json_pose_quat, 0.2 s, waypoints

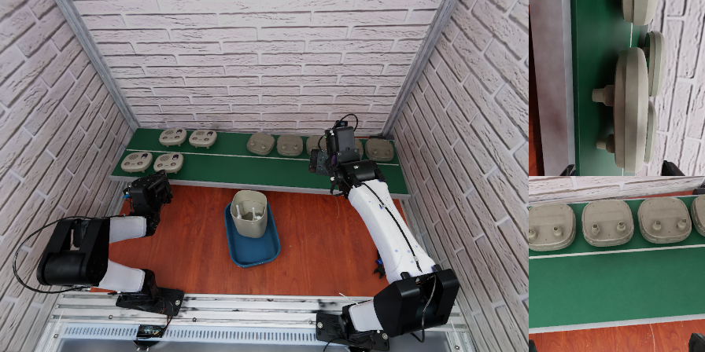R 407 -205 288, 74 0 -67, 0 -100 0, 91. L 381 372 128, 91 22 -34, 33 8 94, 49. Camera -106 -87 877, 58 10 -80, 14 -99 -2
{"right": {"position": [0.407, -0.205, 0.288], "rotation": [0.001, 0.913, 0.001, 0.407], "gripper": 0.091}, "left": {"position": [0.381, 0.372, 0.128], "rotation": [0.356, 0.506, 0.642, 0.452], "gripper": 0.049}}

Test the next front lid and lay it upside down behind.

{"right": {"position": [0.407, -0.204, 0.287], "rotation": [0.002, 0.913, 0.001, 0.407], "gripper": 0.092}, "left": {"position": [0.405, 0.378, 0.131], "rotation": [0.358, 0.504, 0.641, 0.455], "gripper": 0.050}}
